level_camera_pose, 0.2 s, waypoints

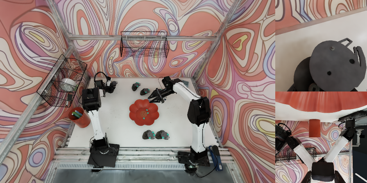R 92 703 465, -88 40 -25, 28 -1 -96, 30. L -255 854 725, 35 53 77, 91 -3 -40, 56. Camera 895, 0 79 61, 100 0 0
R523676366412540475528499404030 L436714431535553577591497460056

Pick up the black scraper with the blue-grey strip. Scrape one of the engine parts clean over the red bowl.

R523676366412540475527499404000 L433721432532555577593498463016
